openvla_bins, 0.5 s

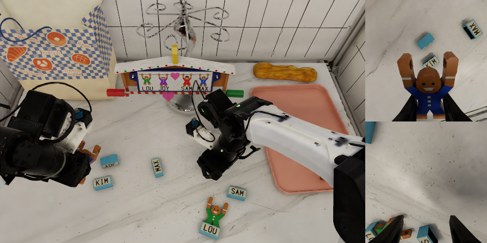R 84 121 712, -18 55 81, 68 -52 51, 63. L -232 104 594, 9 29 95, 94 29 -18, 33. Camera 714, 1 -56 -83

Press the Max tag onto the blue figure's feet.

90 134 124 138 86 72 175 128 128 128 128 128 128 0
